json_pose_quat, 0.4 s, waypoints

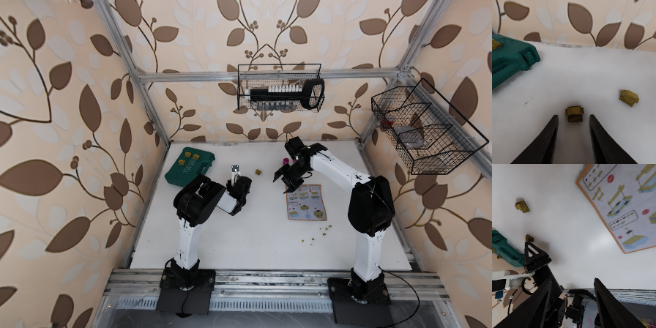R 357 -38 132, 0 43 -90, -67 -67 -32, 60. L 444 163 39, 87 17 -46, 19 -98 1, 45. Camera -135 51 881, 63 7 -78, 7 -100 -4
{"right": {"position": [0.357, -0.038, 0.132], "rotation": [0.205, -0.911, 0.349, 0.080], "gripper": 0.060}, "left": {"position": [0.444, 0.163, 0.039], "rotation": [0.046, -0.849, -0.083, -0.519], "gripper": 0.045}}

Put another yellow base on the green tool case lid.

{"left": {"position": [0.445, 0.164, 0.042], "rotation": [0.069, -0.844, -0.095, -0.523]}}
